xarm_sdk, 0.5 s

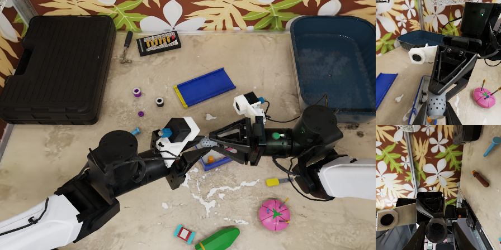R 262 -4 182, 0 100 0, -3 0 -100, 35. L 252 22 184, 49 -83 -25, -86 -51 0, 23. Camera 18 24 703, 47 5 -88, 3 -100 -4
right.set_servo_cartesian([261.6, -3.9, 182.3, -90.1, 1.8, 0.1])
right.set_gripper_position(319)
left.set_servo_cartesian([252.1, 22.3, 184.3, 179.4, -75.2, -59.1])
left.set_gripper_position(207)

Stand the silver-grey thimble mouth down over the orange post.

right.set_servo_cartesian([262.8, -49.8, 181.1, -93.2, 0.4, -0.3])
right.set_gripper_position(312)
left.set_servo_cartesian([248.1, 35.1, 179.7, 174.5, -72.7, -52.7])
left.set_gripper_position(147)
